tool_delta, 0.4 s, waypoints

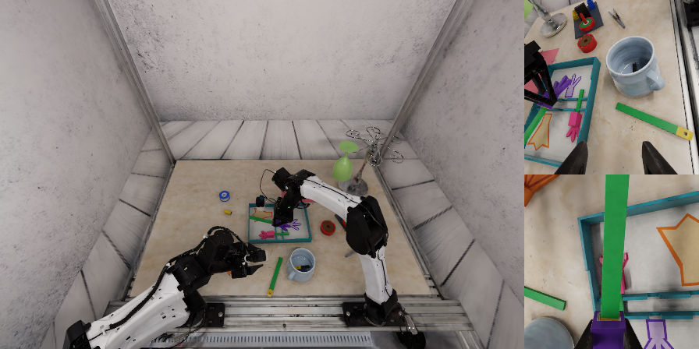R 57 785 449, -36 92 -16, 10 21 97, 23. L -13 729 284, 77 56 32, 14 34 -93, 43. Camera 886, 0 74 67, 100 0 0

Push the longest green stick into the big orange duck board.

R454544515485483483477 L495507514501485471501
